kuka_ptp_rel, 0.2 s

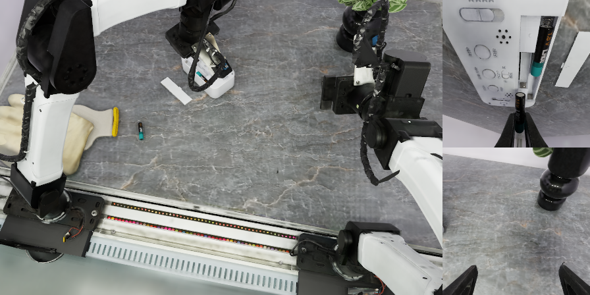R joints 7 61 31 -6 -6 -4, 328 -249 144, 79 20 -58, 24 -97 0, 91. L joints -33 127 108 -67 -18 95, 402 97 80, 22 20 -95, -78 62 -5, 9. Camera -104 -73 710, 39 8 -92, 18 -98 -1

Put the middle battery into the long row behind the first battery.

R: GRIP(90.5)
L: PTP_REL {A1 -0.04, A2 0.11, A3 0.16, A4 -0.05, A5 -0.01, A6 -0.06}
L: GRIP(0.0)
